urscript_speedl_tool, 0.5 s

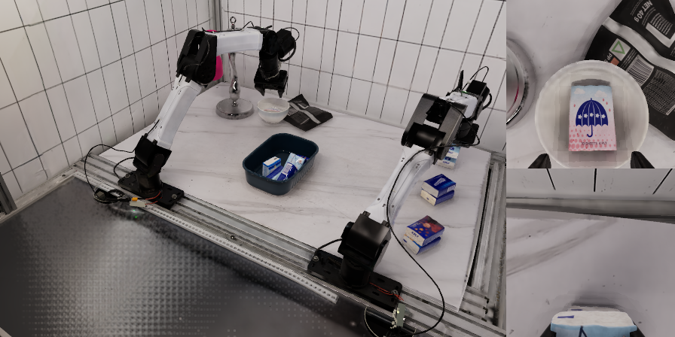R 637 657 1040, 30 80 52, 87 0 -50, 41. L 70 596 1257, 11 91 41, 96 1 -28, 57. Camera 718, 0 59 81, 100 -1 0

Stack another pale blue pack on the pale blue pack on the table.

speedl(in_tool([0.000, 0.000, 0.000, -0.01, -0.01, -0.01]), a=5) # right
rq_move(156) # right
speedl(in_tool([0.000, 0.000, 0.000, 0.00, 0.00, 0.00]), a=5) # left
rq_move(90) # left
